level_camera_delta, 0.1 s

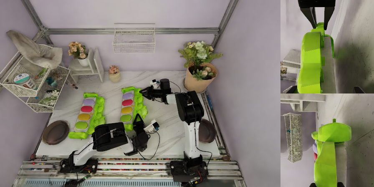R 3 807 600, -93 27 26, 28 96 -1, 23. L -12 827 413, -8 4 100, 27 96 -2, 60. Camera 894, -1 81 59, 100 1 0

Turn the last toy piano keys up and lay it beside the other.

R500500500500500500486 L518480493502506499502
